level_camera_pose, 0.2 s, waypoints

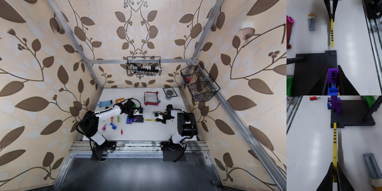R 123 858 372, -71 70 3, 5 1 100, 8. L -71 792 379, 57 82 -3, -6 0 -100, 20. Camera 896, -2 77 64, 100 2 0
R531714343429570503505501600008 L482698345557582497494500400020

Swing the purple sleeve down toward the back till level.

R531715343429570503505501600000 L487704346552585498496500400018
